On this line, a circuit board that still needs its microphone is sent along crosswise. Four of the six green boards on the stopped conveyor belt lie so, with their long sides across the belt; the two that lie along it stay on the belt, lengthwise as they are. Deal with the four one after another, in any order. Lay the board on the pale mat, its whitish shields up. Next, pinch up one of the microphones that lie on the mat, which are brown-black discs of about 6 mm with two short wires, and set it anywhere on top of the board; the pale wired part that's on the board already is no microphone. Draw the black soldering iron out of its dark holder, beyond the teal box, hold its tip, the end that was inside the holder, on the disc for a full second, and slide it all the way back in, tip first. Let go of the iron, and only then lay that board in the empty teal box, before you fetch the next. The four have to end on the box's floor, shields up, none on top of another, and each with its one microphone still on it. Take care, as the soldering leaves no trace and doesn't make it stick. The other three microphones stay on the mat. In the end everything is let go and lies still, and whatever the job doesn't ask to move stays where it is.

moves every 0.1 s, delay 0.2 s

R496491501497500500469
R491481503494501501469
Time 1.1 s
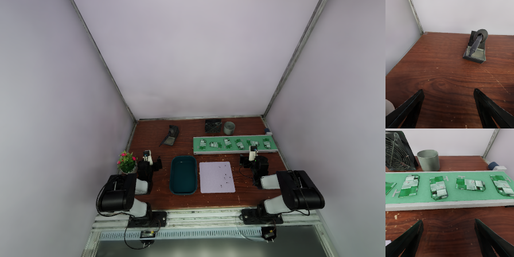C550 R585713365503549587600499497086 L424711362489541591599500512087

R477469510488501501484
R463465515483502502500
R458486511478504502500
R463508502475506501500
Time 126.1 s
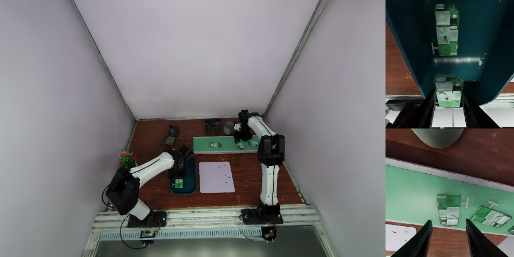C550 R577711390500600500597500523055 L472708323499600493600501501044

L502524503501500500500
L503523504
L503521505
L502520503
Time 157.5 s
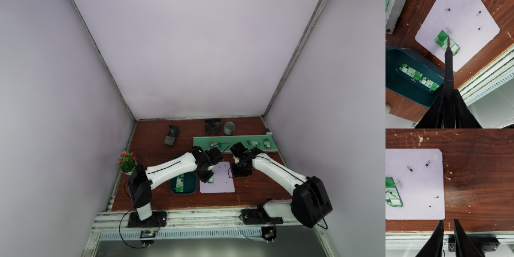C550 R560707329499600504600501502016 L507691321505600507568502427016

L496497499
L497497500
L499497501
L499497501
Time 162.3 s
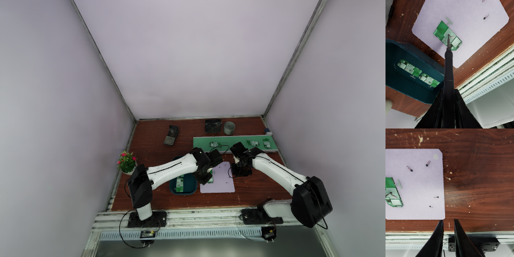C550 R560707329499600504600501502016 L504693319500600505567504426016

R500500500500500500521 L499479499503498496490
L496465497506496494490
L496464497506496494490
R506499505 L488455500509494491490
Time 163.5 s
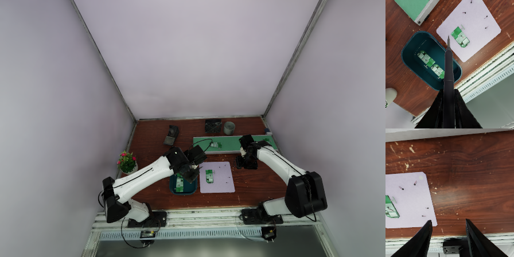C550 R572705341499600505600501494055 L487677320510597521576506436016

R530497525 L466499533513494491490
R523498518 L476494527512496492490
R522499518499497500500 L480493527513497491490
R524500520498497500500 L480494529513498491490
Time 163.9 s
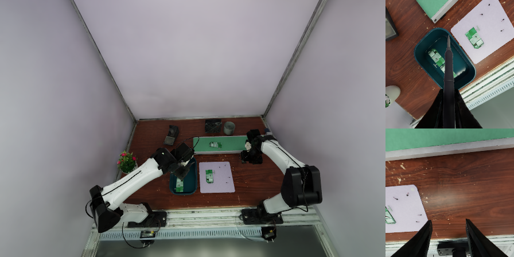C550 R581704349500600504600501492055 L476679326511596527581508442016

R530501526 L472498533513496490490
R524502518 L479494527512497492490
R522502517499498500500 L482493528513499491490
R523501519 L481493530514499491490
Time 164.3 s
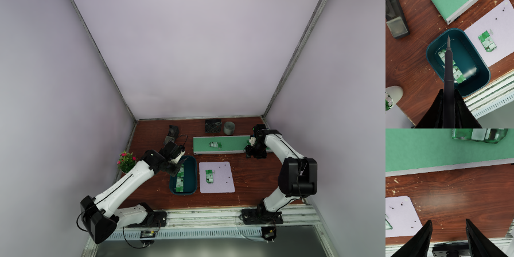C550 R589704357500600503600500491055 L466682332512594533584508447016

R529501526499499500500 L473496535515497490490
R523502518 L481492529514498492490
R523503517 L484491530515500491490
R523504517497498501500 L482490533516500491490
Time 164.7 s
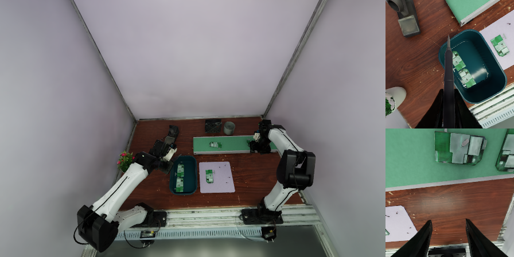C550 R598704365500600504599500489055 L457686338514591538587507451016

R529504525497499501500 L474493537517498491490
R523506517497499501500 L481490531516498493490
R522507514497499501500 L484489533517500493490
R522507514496499501500 L481489536518500492490
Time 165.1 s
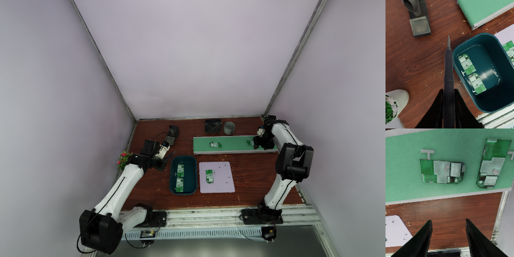C550 R607704374501600504599500488055 L448689344517588544590505456016

R527508522497499501500 L472492540518498492490
R521509516497499501500 L480491534516499494490
R522511513496500501500 L484494535516500494490
R522512513496500501500 L484495538517500493490
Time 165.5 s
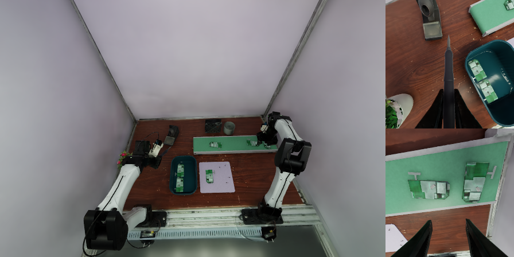C550 R615706382501600504599500487055 L440692350519584550592503460016

R528514521497500501500 L476500543518498493490
R521514512496499501500 L481495537516498495490
R516513505495499501500 L491495536517500496490
R508510500495499502500 L499494536517501496490
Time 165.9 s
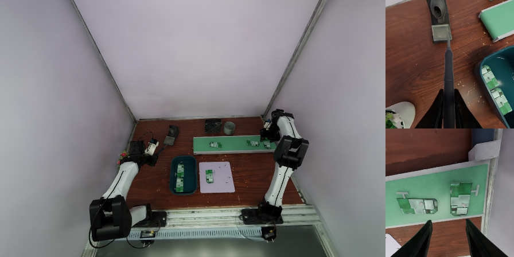C550 R623708390501600505599500485055 L433698357521581555593500464016

R508508503496499501500 L499498536516500496490
R507510502496499501500 L498498533514499497490
R505511500496499501500 L497493530514498497490
R504510496496499501500 L498485525514498497490
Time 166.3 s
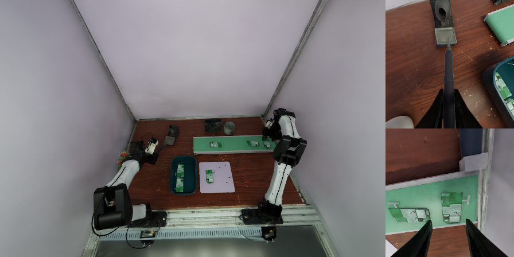C550 R626709393501600504599500485055 L433703363523578558593500463016

R502508495496499501500 L500484524513499497490
R501506495497499501500 L501484522511499498490
R501505496497498501500 L502487522510499498490
R500506496497498501500 L503487521509499498490
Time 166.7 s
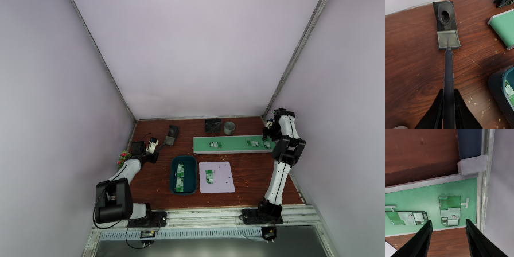C550 R627710393500600503599500484055 L433704366523575562593501464016

R501506496 L503485523510499498490
R500507496 L502484524510499498490
R500505497 L500481523511498499490
R500503498 L499478521511498499490
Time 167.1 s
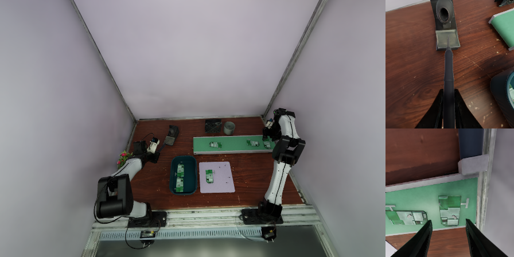C550 R627711392500600501599500486055 L434707368524576560593500463016

R500502499 L498476521511498499490
L497476520511498499490
L497476519511498499490
L497476519511498499490
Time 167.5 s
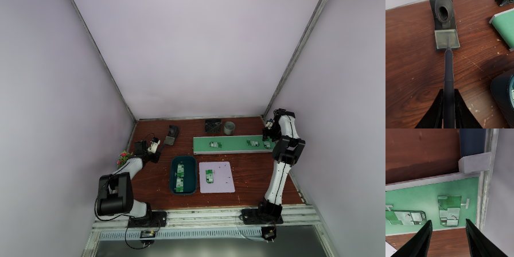C550 R627712392500600500599500486055 L435708368524576560593499463016

L497478518510499499490
L498482514508499500490
L500488508505500500490
L500494502
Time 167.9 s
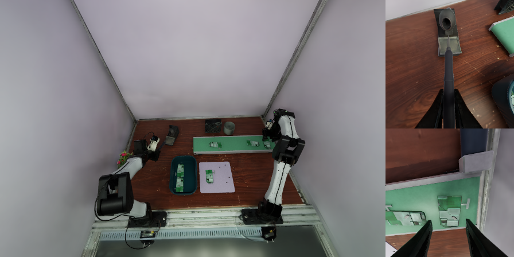C550 R627712392500600500599500486055 L434704372524571566594502465016

L500498499
L501498499
L501498499
L501498499
L501498499
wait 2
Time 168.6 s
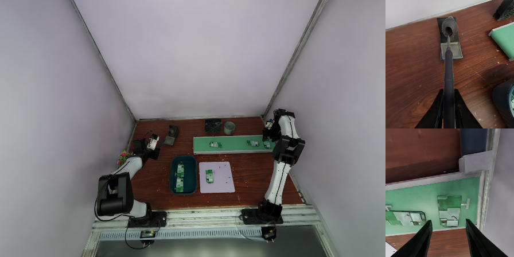C550 R627712392500600500599500486055 L434702373523570568594503465016

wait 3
L501502504
L502503509
L502503509
L501507505
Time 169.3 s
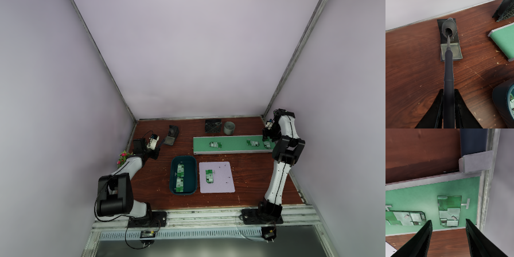C550 R627712392500600500599500486055 L434701374523569568594503465016

L500511501497500500490
L500512500497500500490
L500511500497500500490
L500511500497500500490
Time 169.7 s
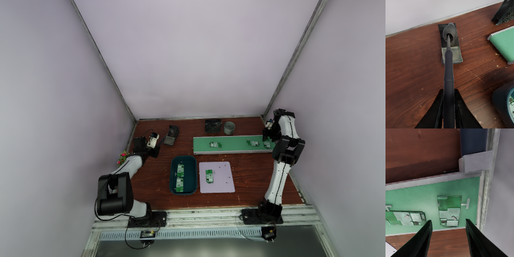C550 R627712392500600500599500486055 L434700375524568569593503465016

L501510505
L503507510498501500490
L505504518499502500490
L506502523500502500490
